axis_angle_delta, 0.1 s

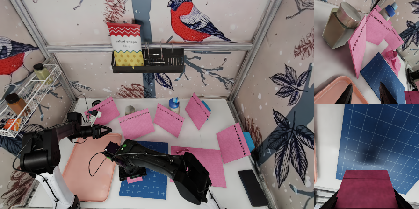R 172 70 89, 0 2 -100, 26 -97 -2, 70. L 404 239 112, 32 -89 -32, -60 -45 67, 43. Camera -86 -64 875, 67 4 -74, 4 -100 -2

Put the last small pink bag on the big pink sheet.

right position: 0.4 -2.5 0.1; rotation: 0.00 -0.05 -1.00 7.6; gripper: 6.8
left position: 0.0 0.0 0.0; rotation: -0.60 -0.67 -0.44 0.2; gripper: 4.2
